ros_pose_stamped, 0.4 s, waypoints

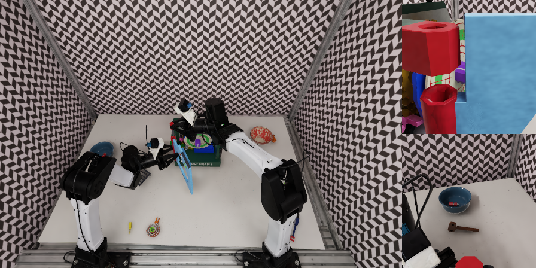R 413 50 288, 26 93 -25, 96 -27 1, 15. L 401 62 137, 41 -91 1, -91 -41 1, 41. Camera -109 -52 870, 64 0 -77, 0 -100 0
right_pose: {position: {x: 0.4133, y: 0.0496, z: 0.2881}, orientation: {x: -0.629, y: -0.482, z: -0.487, w: 0.368}}
right_gripper: {position: 0.0151}
left_pose: {position: {x: 0.4006, y: 0.0619, z: 0.1367}, orientation: {x: 0.593, y: -0.380, z: 0.595, w: 0.387}}
left_gripper: {position: 0.0414}

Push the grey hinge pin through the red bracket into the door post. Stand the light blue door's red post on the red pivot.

right_pose: {position: {x: 0.4137, y: 0.0519, z: 0.2815}, orientation: {x: -0.634, y: -0.478, z: -0.483, w: 0.369}}
right_gripper: {position: 0.0000}
left_pose: {position: {x: 0.4005, y: 0.0617, z: 0.1367}, orientation: {x: 0.593, y: -0.380, z: 0.595, w: 0.387}}
left_gripper: {position: 0.0000}
